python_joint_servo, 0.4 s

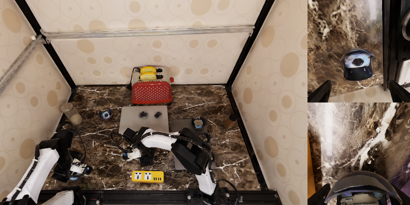R joints 57 112 75 -54 0 -43, 198 -18 22, 0 -1 -100, 99 14 -1, 89. L joints 3 63 42 -72 -10 111, 133 348 86, -8 17 -98, -95 28 13, 92. Camera -110 -72 903, 61 0 -79, -4 -100 -3
right.servo_j([0.990, 1.958, 1.313, -0.943, 0.006, -0.742])
right.gripper.move(0.089)
left.servo_j([0.046, 1.101, 0.735, -1.259, -0.175, 1.943])
left.gripper.move(0.092)

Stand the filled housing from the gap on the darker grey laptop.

right.servo_j([0.986, 1.953, 1.308, -0.929, 0.006, -0.749])
right.gripper.move(0.090)
left.gripper.move(0.093)
